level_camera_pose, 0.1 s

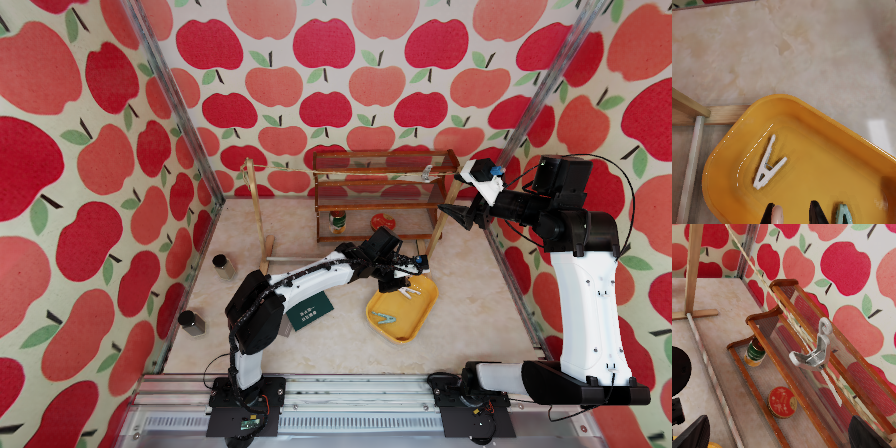R 257 418 435, -70 33 64, 52 -38 76, 79. L 204 710 375, 72 69 7, -1 11 -99, 16. Camera 882, 0 77 64, 100 -1 0
R564605359430533564552462576079 L551677344572569507499511401016

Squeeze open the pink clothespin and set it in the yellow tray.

R565603357430532564553464576080 L558682345570571511505510401010
